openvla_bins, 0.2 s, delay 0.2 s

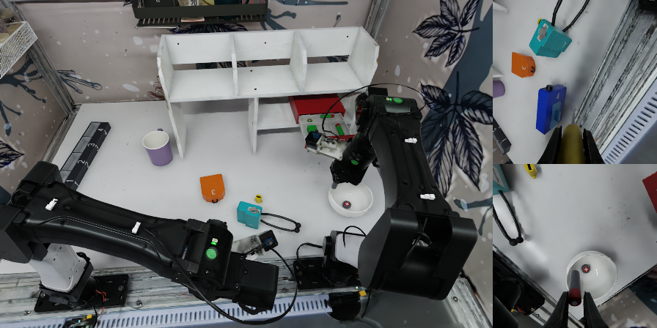R 229 32 683, -9 48 87, 53 -71 45, 13. L -51 195 590, 3 15 99, 42 90 -15, 19. Camera 712, -1 -65 -76

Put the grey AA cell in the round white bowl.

138 131 134 125 129 134 18 128 128 128 128 128 128 0
